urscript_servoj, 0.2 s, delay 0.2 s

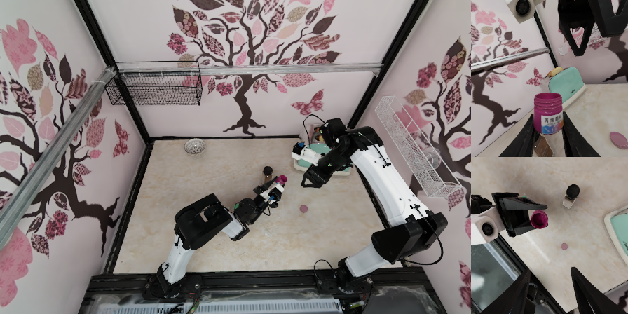R joints 14 90 101 -90 -17 -34, 279 -185 269, 11 33 -94, 76 -63 -13, 61. L joints -53 119 46 85 -10 24, 317 -96 194, 69 -69 20, -59 -70 -39, 32. Camera -125 74 890, 64 -1 -77, -2 -100 -1
servoj([0.2452, 1.5757, 1.7661, -1.5640, -0.2960, -0.5881]) # right
rq_move(83) # right
servoj([-0.9294, 2.0718, 0.7971, 1.4769, -0.1720, 0.4275]) # left
rq_move(164) # left

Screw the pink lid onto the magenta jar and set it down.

servoj([0.2394, 1.5662, 1.5047, -1.3808, -0.1945, -0.7823]) # right
rq_move(81) # right
servoj([-0.8574, 2.0271, 0.7682, 1.5111, -0.1841, 0.4267]) # left
rq_move(198) # left
